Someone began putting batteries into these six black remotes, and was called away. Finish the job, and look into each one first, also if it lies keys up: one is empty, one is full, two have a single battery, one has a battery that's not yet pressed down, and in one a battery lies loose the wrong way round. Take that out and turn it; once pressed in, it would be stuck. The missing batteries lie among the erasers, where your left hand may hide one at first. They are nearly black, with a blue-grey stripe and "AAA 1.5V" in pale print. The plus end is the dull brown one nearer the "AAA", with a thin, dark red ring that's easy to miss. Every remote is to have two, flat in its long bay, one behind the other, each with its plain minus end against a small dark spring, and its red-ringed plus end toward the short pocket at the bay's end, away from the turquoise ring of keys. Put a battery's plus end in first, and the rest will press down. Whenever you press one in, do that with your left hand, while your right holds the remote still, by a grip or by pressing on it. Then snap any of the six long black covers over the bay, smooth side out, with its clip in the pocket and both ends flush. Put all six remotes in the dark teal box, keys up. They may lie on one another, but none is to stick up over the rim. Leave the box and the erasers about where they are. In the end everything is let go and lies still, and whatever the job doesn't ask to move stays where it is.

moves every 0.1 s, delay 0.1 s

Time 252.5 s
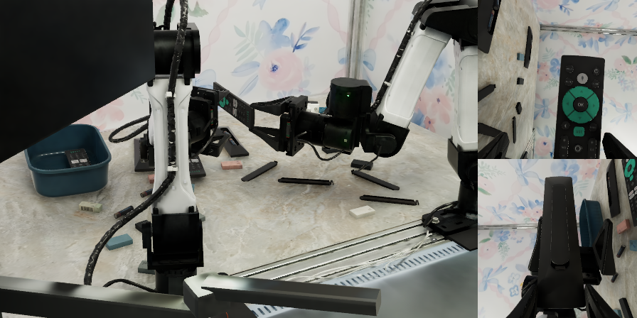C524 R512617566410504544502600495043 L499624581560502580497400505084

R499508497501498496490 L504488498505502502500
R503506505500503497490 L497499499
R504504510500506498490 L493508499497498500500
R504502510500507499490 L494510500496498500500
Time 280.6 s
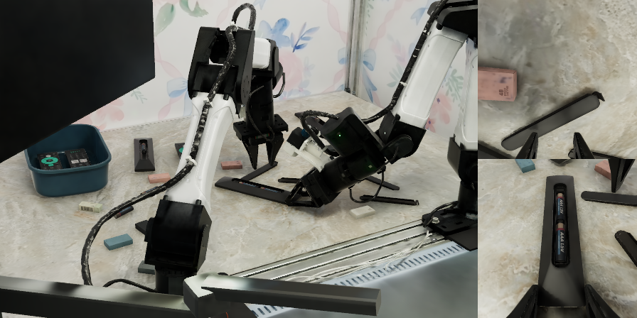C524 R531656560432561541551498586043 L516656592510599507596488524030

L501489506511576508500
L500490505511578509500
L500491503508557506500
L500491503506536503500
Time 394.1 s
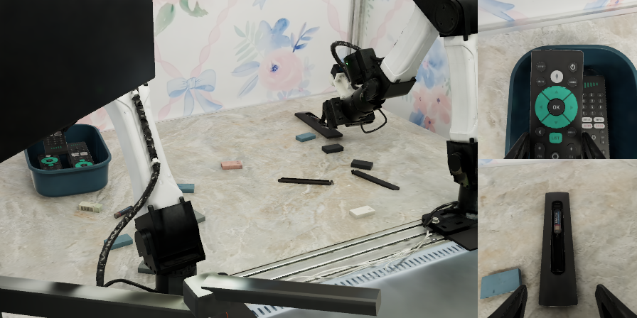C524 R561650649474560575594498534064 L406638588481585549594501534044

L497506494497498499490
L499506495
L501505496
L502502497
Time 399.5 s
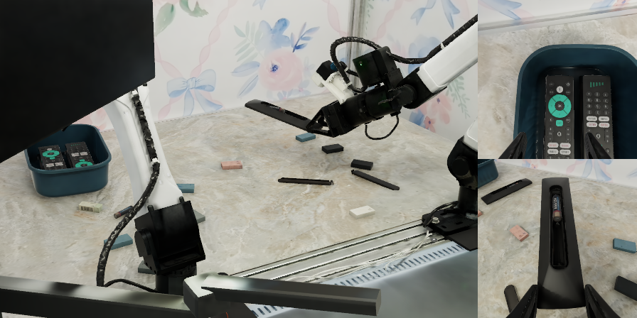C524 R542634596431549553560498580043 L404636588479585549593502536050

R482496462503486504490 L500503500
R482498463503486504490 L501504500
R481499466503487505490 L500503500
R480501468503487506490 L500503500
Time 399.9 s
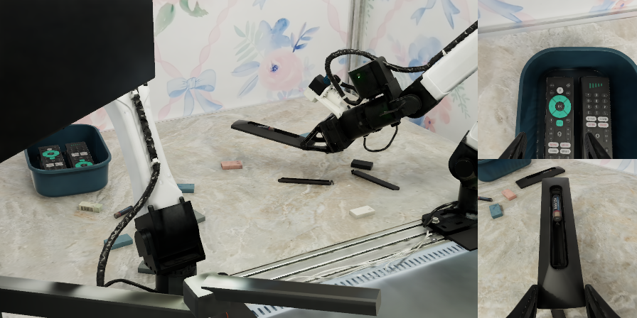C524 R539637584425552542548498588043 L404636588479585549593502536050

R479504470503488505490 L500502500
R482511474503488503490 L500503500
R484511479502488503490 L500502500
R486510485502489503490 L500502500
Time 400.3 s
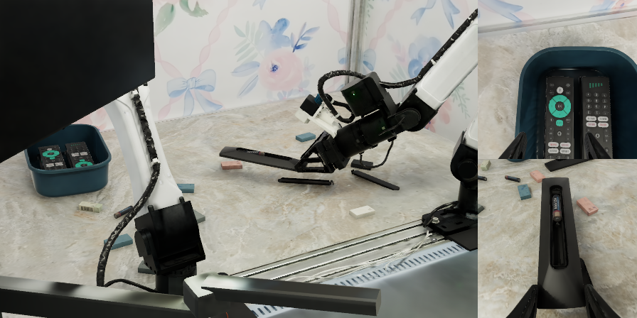C524 R535647572423556530535498594043 L404636587479585549593502536050

R487504488503490504490 L500502500
R488500490502492505490 L500502500
R490498493502494505490 L500502500
R492499495502495504490 L500502500
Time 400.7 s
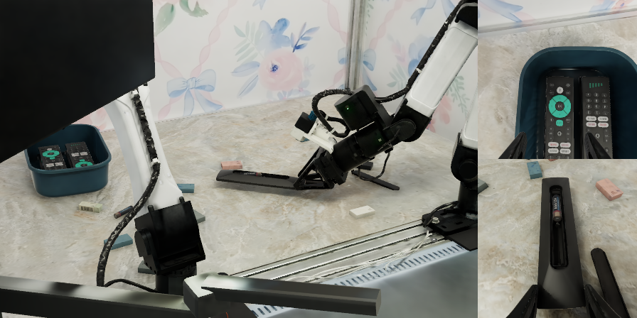C524 R534652569424560525529498596043 L404636587479585549593502536050

R493499496502496503490 L500502500
R493498496501496503490 L501502500
R493495497501496504490 L501502500
R494495498501497504490 L500502500
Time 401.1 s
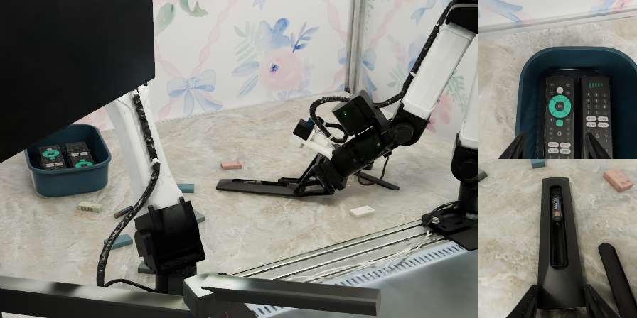C524 R534655568425562523528498596043 L404636587479585549593502536050

R495498498501497503490 L500502500
R496501498501497502490
R497501497500497501490
R498500497500497501490
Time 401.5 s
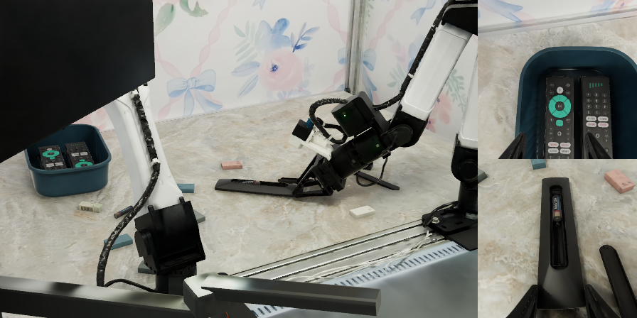C524 R533656568424561523528498596043 L404636587479585549593502536050

R499500497500497501490
R499500497500497501490
R499500497500497501490
R499500497500497501490
R499500497
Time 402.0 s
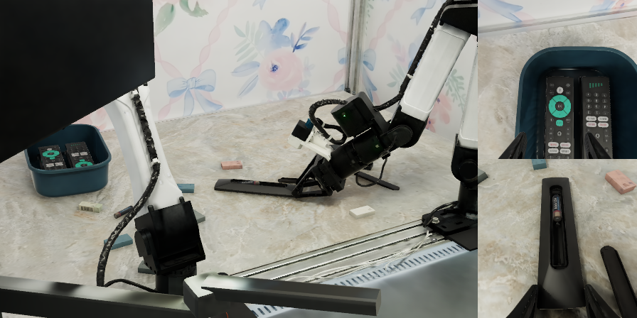C524 R533656568424561523527498596043 L404636587479585549593502536050

R499499498
hold
hold
hold
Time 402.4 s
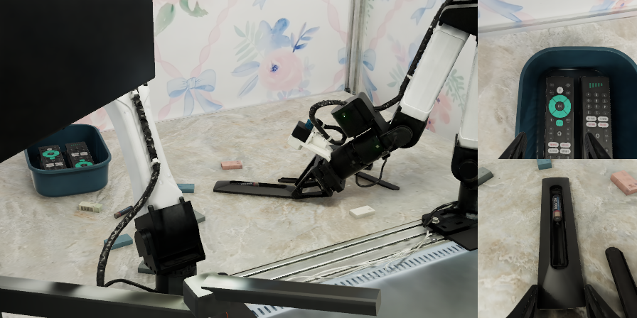C524 R533656567423561521525498597043 L404636587479585549593502536050

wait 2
R500500500 L515503497498496498500
R499501500499500500490 L529505495497493496500
L541505492496489494500
L547493493498487495500
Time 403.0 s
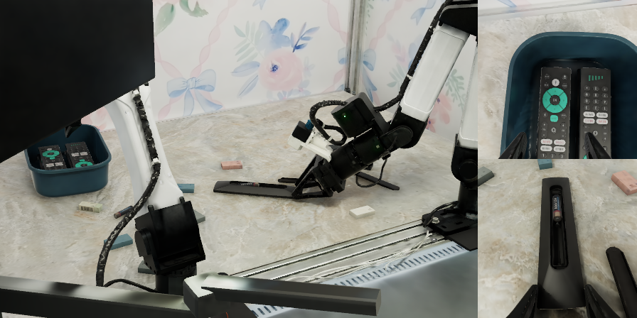C524 R533656567423561520524498597043 L411644586483589542592499540050

L544480493500485496500
L540476490500483497495
L538480488499482496495
L539487485497482495500
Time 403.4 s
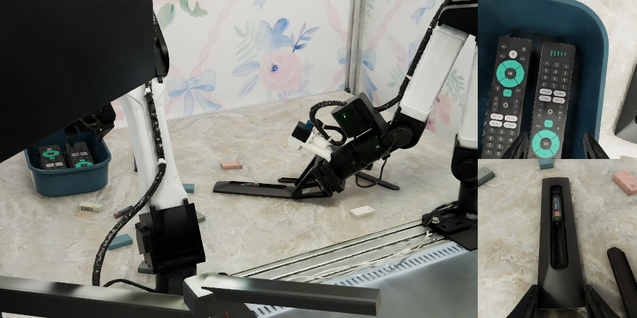C524 R533656567423560520524498597043 L425643586483590539588495548047

L541491483496482495494
L542492482496482495494
L541490482496482495500
L541489483496482495493
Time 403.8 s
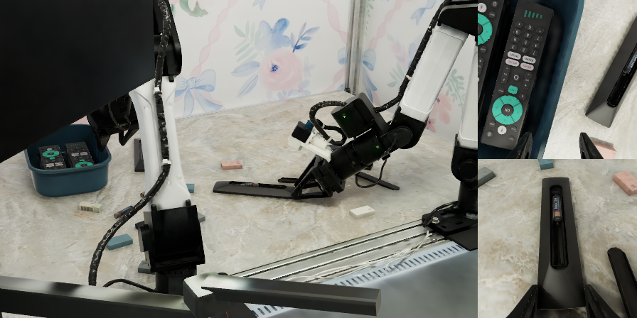C524 R533656567423560520524499597043 L440644584484593533580493560040

L542490482496482494493
L545493481495483493500
L543493480495482494494
L540492480495481495494
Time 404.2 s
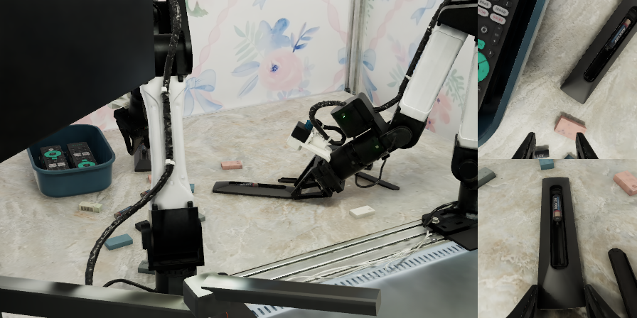C524 R533656567423560520524499597043 L455645582487595527571490570033

L539492479495481495500
L539492479495482495494
L539492480494482495494
L539492480494482495500
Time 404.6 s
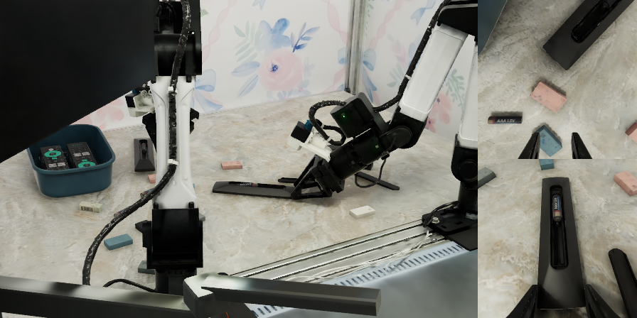C524 R533656567423561520524499597043 L470646579491597521560489579025

L540493482494482495500
L541494484494482495500
L541497485494482494500
L541502483493482494500
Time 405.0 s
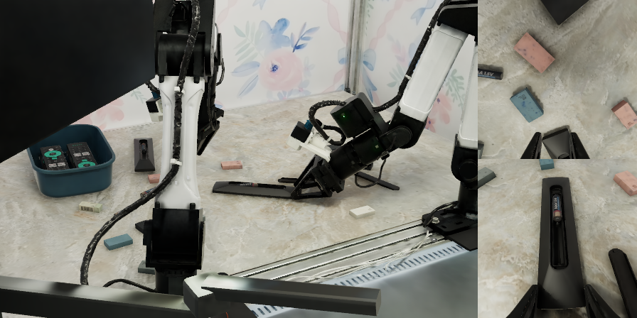C524 R533656567423561520524499597043 L484646577494598517548488587023

L542505481491483493500
L541504482491483494500
L542503483492483493500
L538503483492484494500
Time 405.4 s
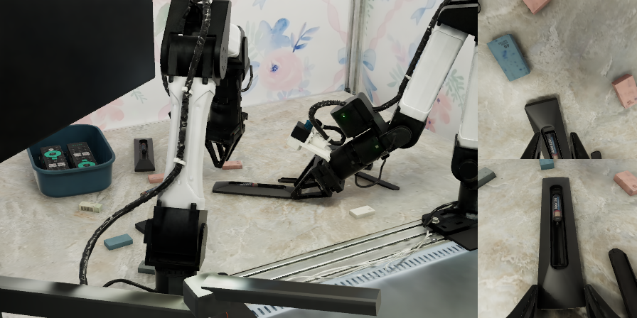C524 R533656567423561519524499597043 L499648575499599512535489593023

L533503483492485495500
L526502485493487496500
L519503487494490498500
L515503488494492499500
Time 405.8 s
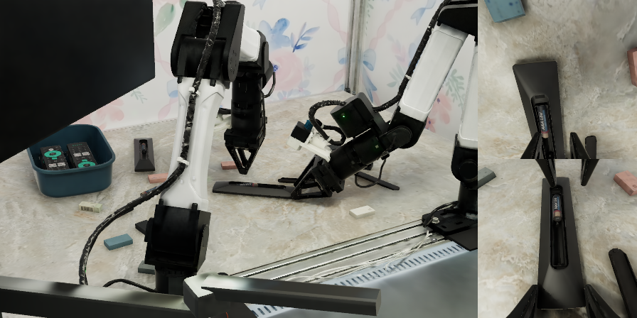C524 R533656567423561519524499597043 L511650573505600508522491597023

L511503489495494500500
L509502490495495500500
L508500491496496500500
L506500492496497500500
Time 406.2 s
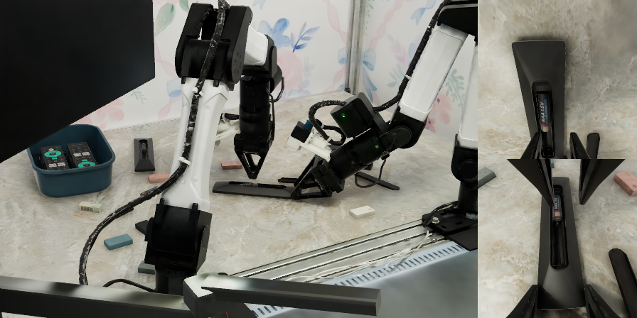C524 R533656567423561519524499597043 L514652572506600506518493598023

L503502492496498501500
L501503492496499502500
L500504492495499502500
L500502492496500502500
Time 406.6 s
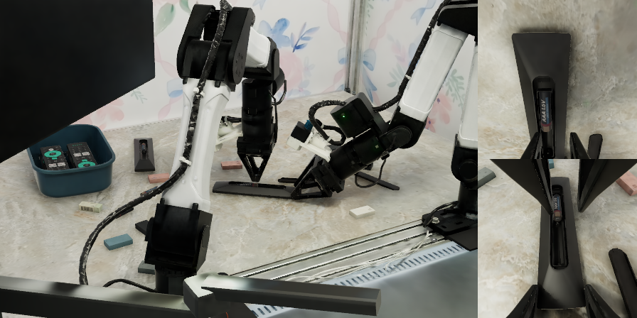C524 R533656567423561519524499597043 L515653572506600505516494599023

L500500492496500502500
L500497493497500502500
L499497493497500502500
L499497493497500502500
L499497493497500502500
L499497494497500502500
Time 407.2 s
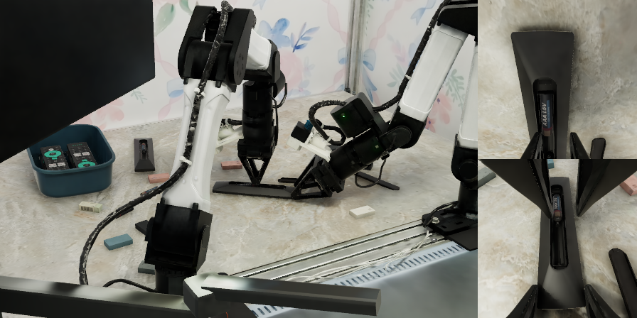C524 R533656567423561519524499597043 L515654572506600504516495599023

L498498494497500501500
L497499495
L497501496
L498501498
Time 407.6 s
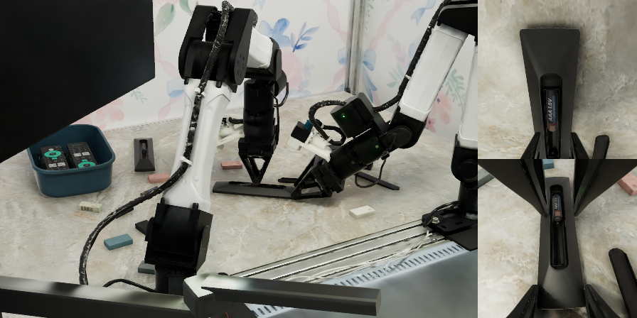C524 R533656567423561519524499597043 L516653570505600502517497599023

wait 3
L499503500
L499506500
L499508499
L499510499
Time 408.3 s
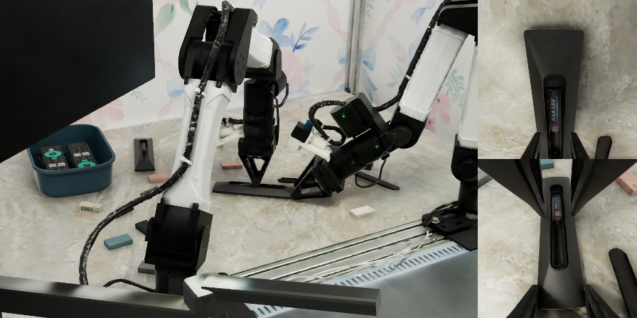C524 R533656567423561519524499597043 L515654570505600501517498599023

L499510500
L500508501
L500505501
L500504501
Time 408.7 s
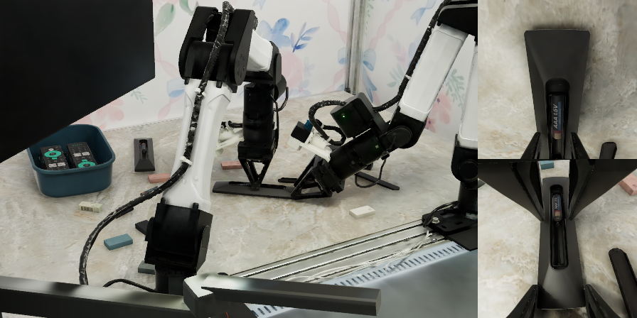C524 R533656567423561519524499597043 L515655569505600501517499599023

L500504501
L500503501
L500503500
hold
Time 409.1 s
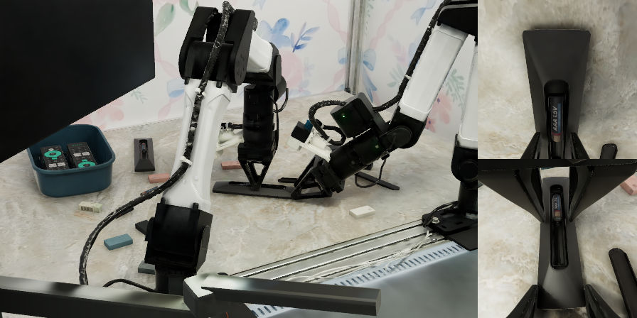C524 R533656567423561519524499597043 L515656569505600501517498599023

hold
hold
hold
L500500500501500500477
L500500500501499500477
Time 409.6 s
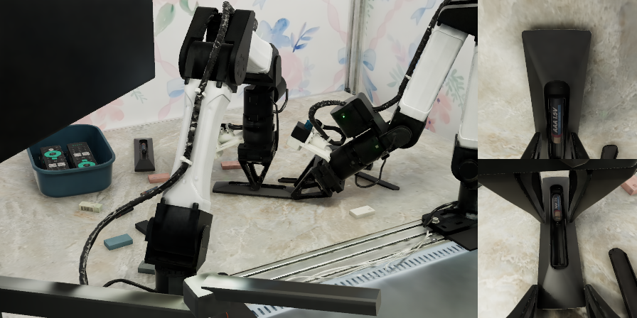C524 R533656567423561520524499597043 L515656569505600501517498599016

L500500500500500501492
L499500499500500501492
L499500499500500501492
L498489501
L498477502500499501492
L496472516500496505492
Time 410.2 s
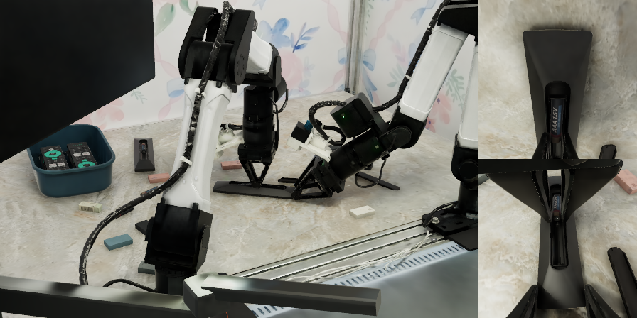C524 R533656567423561520524498597043 L516656570505600502516497599009

L494468530501493509492
L494477528500493509492
L491499521497491510492
L488515516495490512492
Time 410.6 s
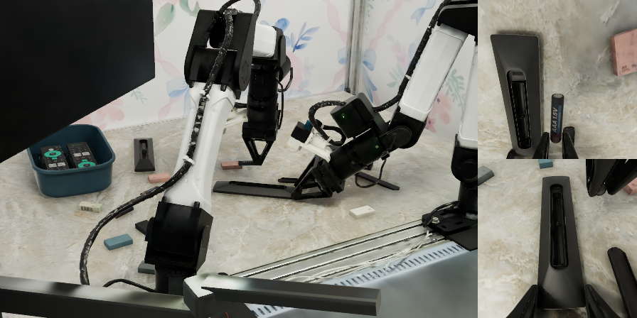C524 R533656567423561520524499597043 L516649580500600507512493599009

L490515515496491510492
L491516512498493508492
L492514507499494507492
L494510505500496505492
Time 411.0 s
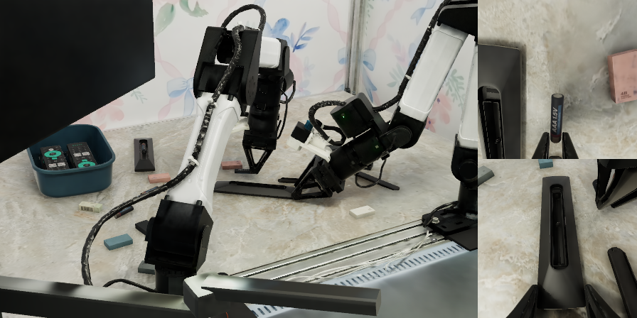C524 R533656567423561520524499597043 L514656585491600502506498600009

L496510505501497503492
L497504504
L498501504
L498500503
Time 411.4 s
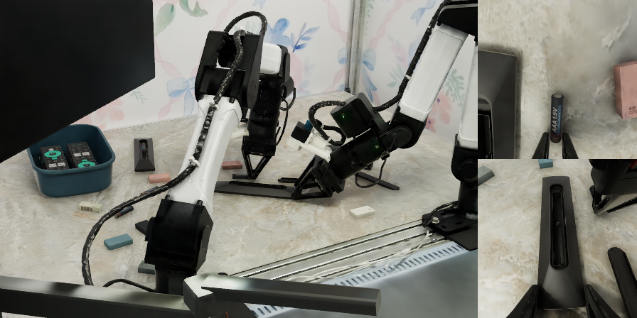C524 R533656567423561520524499597043 L513659586489599501504499600009

L498500504
L498500504
L498500503
L498500503501499501515
L499500503501499501516
L499500502501500501513
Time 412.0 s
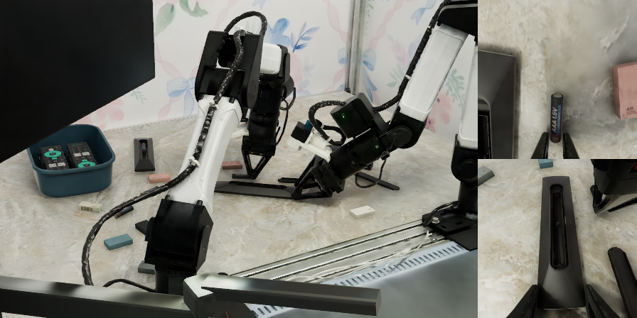C524 R533656567423561520524499597043 L513659586488599502503498600016

hold
hold
hold
L501494499500500499500
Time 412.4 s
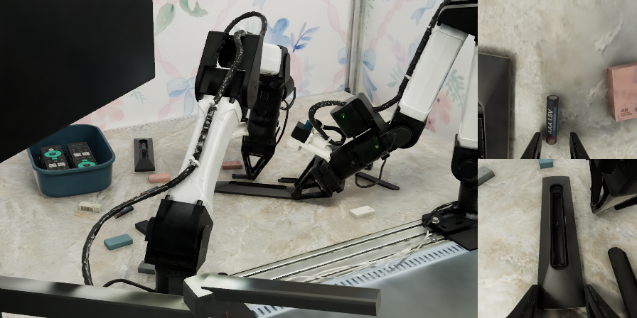C524 R533656567423561520524499597043 L513660587487599504503497600023

L501488501501500498500
L501486501502500498500
L501484501502500498500
L502473503505500497500
L503461505508500496500
L503461505508500496500
L502463504507500497500
L502471503505500497500
L502478501504500498500
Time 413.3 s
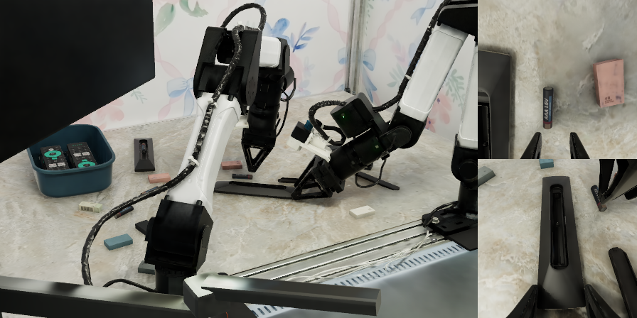C524 R533656567423561520524499597043 L513655588488599507503493600023

L501480501503500498500
L501480501503500498500
L501481501503500498500
L502484501503500498500
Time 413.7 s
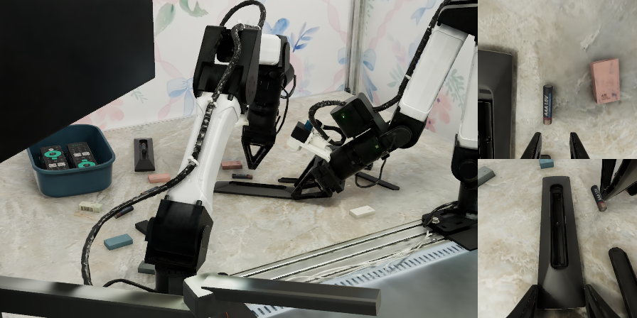C524 R533656567423561520524499597043 L513653588489599508503492600023

L502491501
L501498500
L501504499
L501505499
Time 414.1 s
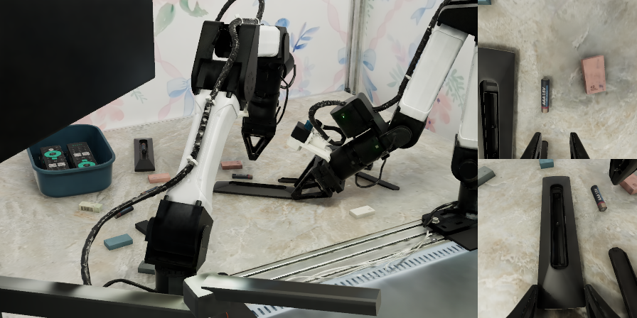C524 R533656567423561520524499597043 L513649589490599511502489599023

L501504499
L500504500
L500504500
L500504500
L500504500
L500504500
L500504500
L488502492500495498500
L476500484501490495500
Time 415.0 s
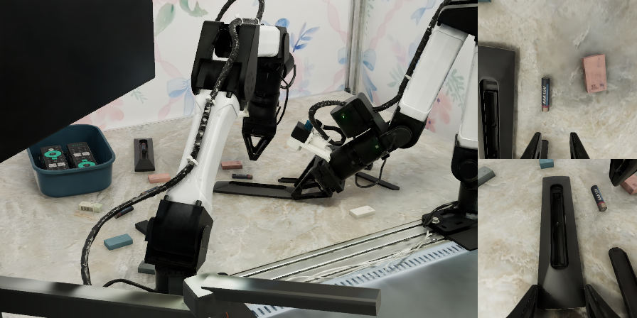C524 R533656567423561520524499597043 L514649588491599511502489599023

L466496477502485492500
L464485483507483490500
L473481491510484490500
L476486491510485490500
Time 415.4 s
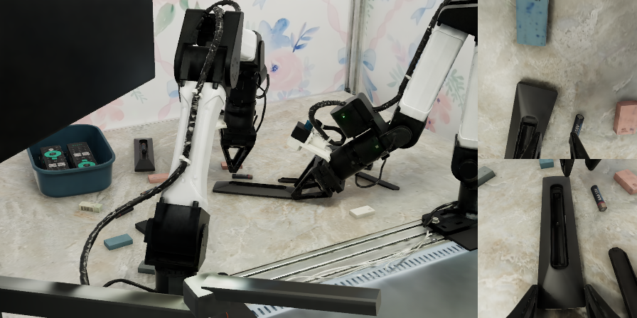C524 R533656567423561520524499597043 L501651579494600506487493599023

L476492488509485490500
L476495487507486490500
L473493488507484490500
L472492488508484490500
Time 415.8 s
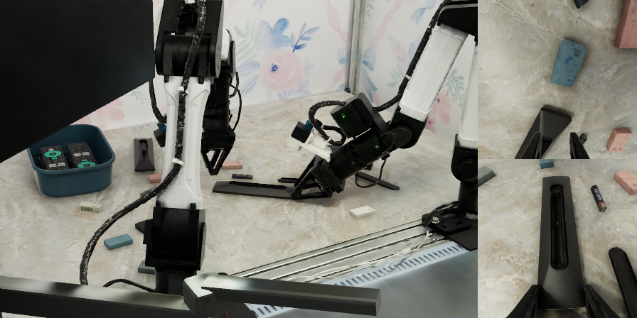C524 R533656567423561520524499597043 L492650573501600510470491595023

L476493487507486491500
L474493486507485491500
L473493486507485490500
L475495486507486491500
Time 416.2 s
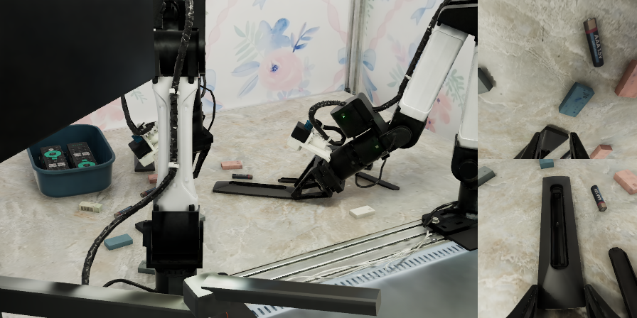C524 R533656567423561520524499597043 L481649567507599514453491588023

L473495485507486491500
L473496485507486491500
L475496487506487491500
L474497486506486491500
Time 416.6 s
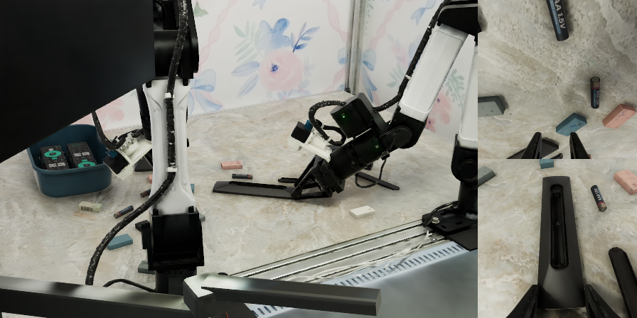C524 R533656567423561520524499597043 L470649560512597519437493578023

L477498487506487492500
L479499487506488492500
L485498492505492494500
L489500496505494495500
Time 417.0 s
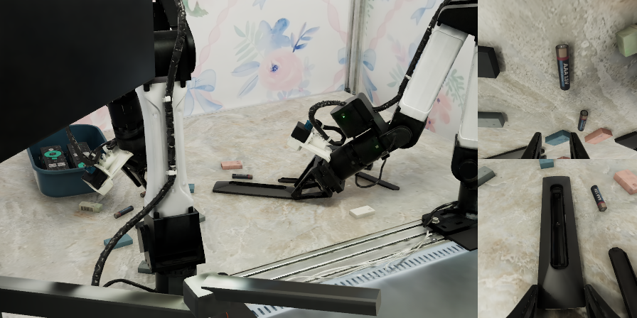C524 R533656567423561520524499597043 L461649554516596524425496566023

L492502497505496496500
L493503496504497497500
L494501498504498498500
L495500500504499499500
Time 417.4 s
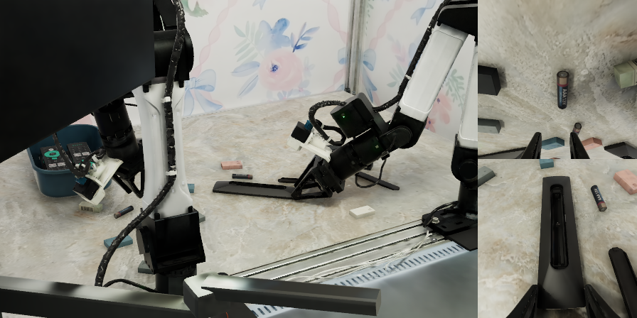C524 R533656567423561520524499597043 L457651551518595526421499561023

L495500500504500499500
L495501499504500499500
L495501498504500499500
L497501499503500499500
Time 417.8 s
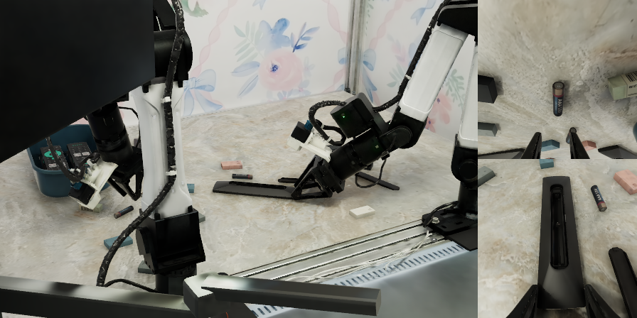C524 R533656567423561520524499597043 L455652550519594528419499558023

L499499501503501499500
L500497503503501500500
L501497503503502500500
L501498502503502500500
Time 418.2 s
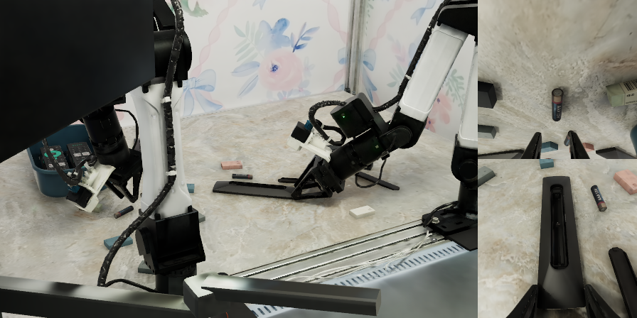C524 R533656567423561520524499597043 L454653550519594528418499558023

L501498502503502500500
L501498502
L500498501
L500498501
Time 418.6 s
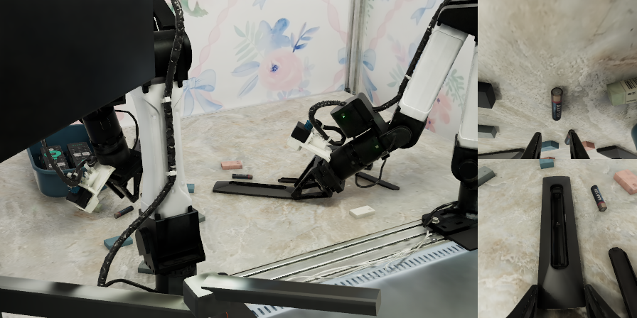C524 R533656567423561520524499597043 L454652550519593530419498559023

hold
hold
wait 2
L500505500
L500509500
